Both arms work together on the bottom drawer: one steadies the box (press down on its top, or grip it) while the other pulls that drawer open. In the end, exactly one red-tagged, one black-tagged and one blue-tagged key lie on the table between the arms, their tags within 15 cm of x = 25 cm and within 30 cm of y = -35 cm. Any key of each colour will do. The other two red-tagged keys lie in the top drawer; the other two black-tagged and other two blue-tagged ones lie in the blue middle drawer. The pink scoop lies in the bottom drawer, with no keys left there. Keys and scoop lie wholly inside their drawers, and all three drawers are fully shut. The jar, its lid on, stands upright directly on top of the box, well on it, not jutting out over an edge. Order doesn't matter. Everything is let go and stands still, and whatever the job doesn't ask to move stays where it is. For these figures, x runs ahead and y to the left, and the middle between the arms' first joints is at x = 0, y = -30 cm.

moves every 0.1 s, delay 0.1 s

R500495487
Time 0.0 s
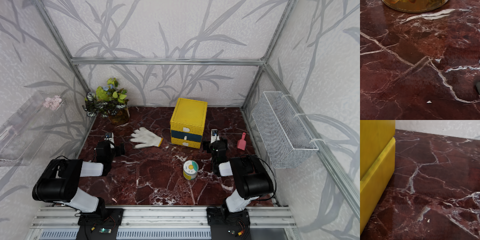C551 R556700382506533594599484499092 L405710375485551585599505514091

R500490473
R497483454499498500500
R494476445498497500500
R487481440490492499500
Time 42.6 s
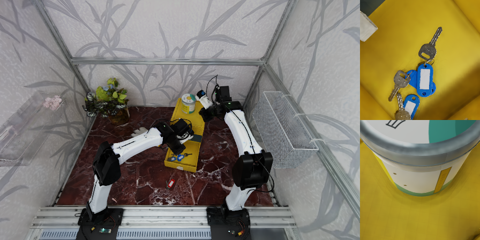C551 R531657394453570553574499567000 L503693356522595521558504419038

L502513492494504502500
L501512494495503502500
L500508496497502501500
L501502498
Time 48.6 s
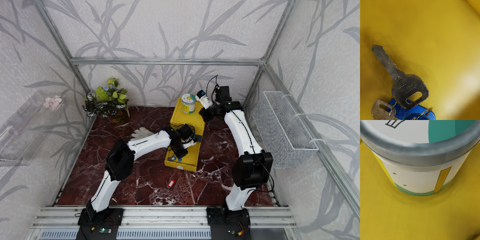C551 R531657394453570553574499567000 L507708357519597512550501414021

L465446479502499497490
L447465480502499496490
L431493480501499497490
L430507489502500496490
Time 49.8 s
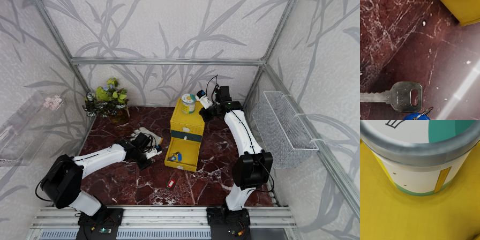C551 R531657394453570553574499567000 L462710343526595515553499415021

L503521506503503497490
L502521504
L501518503500501500515
L500515501499501500515
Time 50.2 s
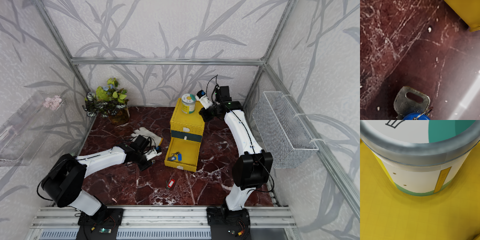C551 R531657394453570553574499567000 L462715345529594519551501414021

L499512500499501501513
L498511499
L497512497
L497512497497500502500
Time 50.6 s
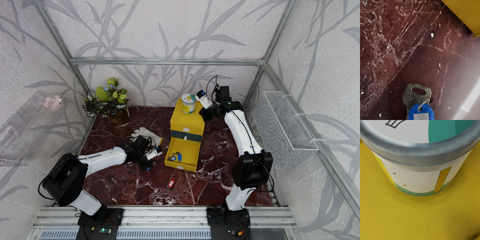C551 R531657394453570553574499567000 L463715345530593520551502414034

L497511497
L498506498
L499502499
hold
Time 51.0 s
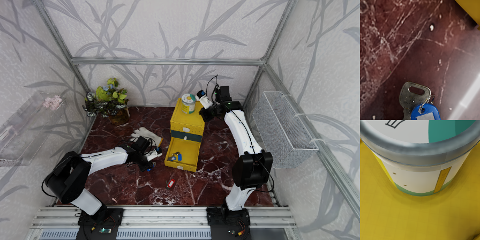C551 R531657394453570553574499567000 L462717345529594517551501414034

hold
hold
hold
hold
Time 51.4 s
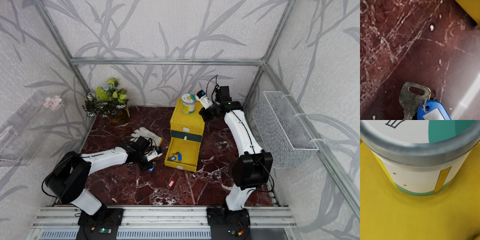C551 R531657394453570553574499567000 L462717345529594517551501414034

hold
hold
hold
hold
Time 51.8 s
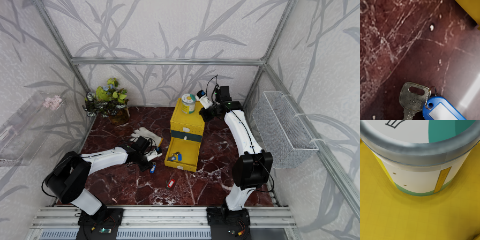C551 R531657394453570553574499567000 L462717345529594517551501414034

hold
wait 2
L501486497501499499500
L502472494502498498500
L517469488509490493500
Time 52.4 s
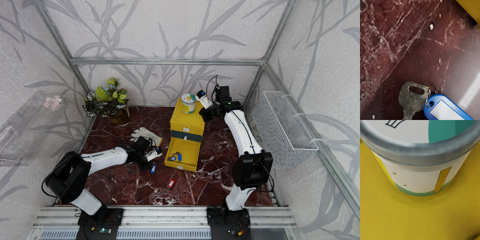C551 R531657394453570553574499567000 L462717344528594517551500414034

L532470485517482487500
R496500485499495498500 L544482483522475483525
R491500471498489497500 L545490489524468481525
R485499450496481494500 L547488500527463478514
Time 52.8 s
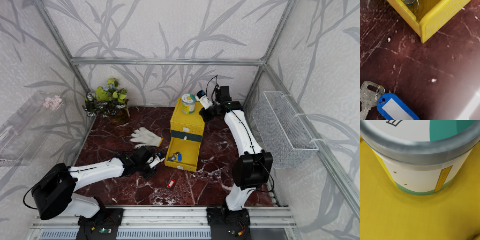C551 R531657393453571552573499568000 L471713334534589531558506419052

R479494434496474493500 L549481507530460474500
R475491425497469493500 L549480508531459472500
R474495421496467493500 L545480507532458472500
R471512427495467492500 L543479507532459471500
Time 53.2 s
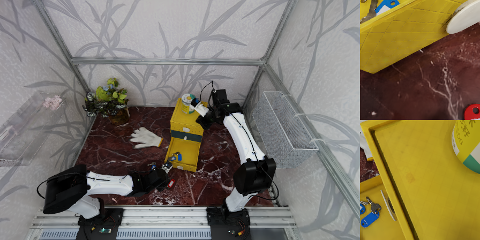C551 R524657374448577536553497585000 L488717327533571562580514442059

R468526434494467491500 L546474510532459469500
R467541451495471491540 L541472523526467472500
R467548468497476492540 L531477533520475477500
R469552484499481493529 L516480537514483485500
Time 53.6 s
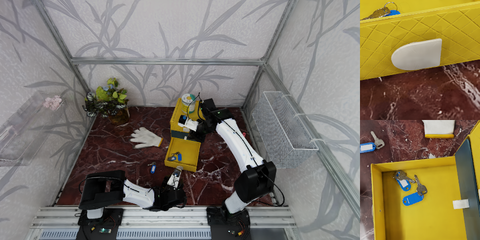C551 R514667358447584515527500596027 L502716328526551582593508465059

R469555497502484493500 L509485536510488490500
R469556505503486494500 L507485528507493494500
R470554506503487494500 L508486521506496496500
R475542507504489496500 L507488513505498497500
